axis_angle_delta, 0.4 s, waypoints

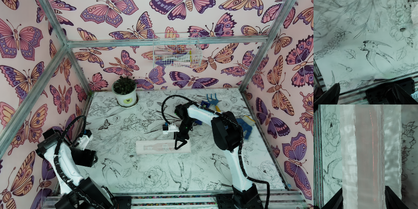R 281 -33 42, -50 41 -76, 83 -1 -56, 56. L 168 395 156, 22 -17 -96, -22 -97 12, 79. Camera -121 65 889, 64 0 -77, -2 -100 -2

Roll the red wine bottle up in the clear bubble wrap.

right position: -0.6 -0.2 -0.2; rotation: 0.07 1.00 0.06 8.5; gripper: 5.2
left position: -2.3 3.2 0.9; rotation: 0.39 -0.30 0.87 12.3; gripper: 8.0
